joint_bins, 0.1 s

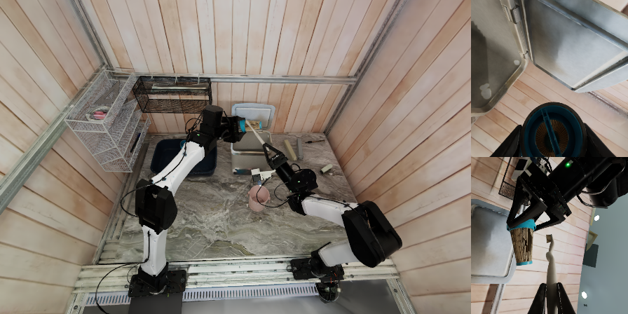R joints 21 84 33 72 -12 -115, 376 -123 318, 78 52 36, -53 24 81, 9. L joints -29 118 114 -15 24 -111, 504 -48 311, 56 -77 -31, 55 6 83, 56. Camera -92 52 865, 61 -8 -79, -9 -100 3

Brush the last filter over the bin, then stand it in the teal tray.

126 129 128 125 129 128 0 130 129 129 125 132 126 43
